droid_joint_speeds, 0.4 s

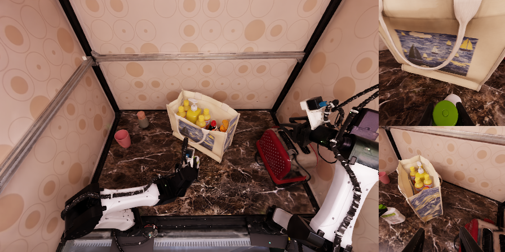R joints -25 66 102 -77 -52 -34, 249 -295 436, 80 45 -40, 49 -87 1, 46. L joints -66 71 34 11 -44 -20, 250 43 183, 90 -30 -32, -31 -95 2, 30. Camera -129 60 881, 64 -1 -77, -1 -100 0

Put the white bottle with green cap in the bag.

[0.00, 0.00, 0.00, 0.00, 0.00, 0.00, 0.50, 0.00, 0.00, 0.00, -0.01, -0.01, -0.01, 1.00]
